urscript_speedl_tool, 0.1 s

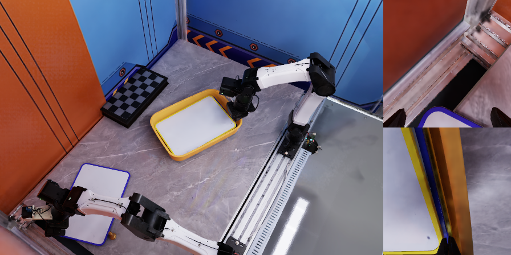R 175 1109 800, -10 100 2, 94 9 33, 0. L -522 1129 364, -65 75 -15, -22 0 98, 87. Camera 1175, -1 83 56, 100 1 0

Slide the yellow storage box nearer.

speedl(in_tool([0.013, 0.134, -0.008, 0.00, 0.02, 0.02]), a=5) # right
rq_move(255) # right
speedl(in_tool([0.000, 0.000, 0.000, 0.00, 0.00, 0.00]), a=5) # left
rq_move(11) # left
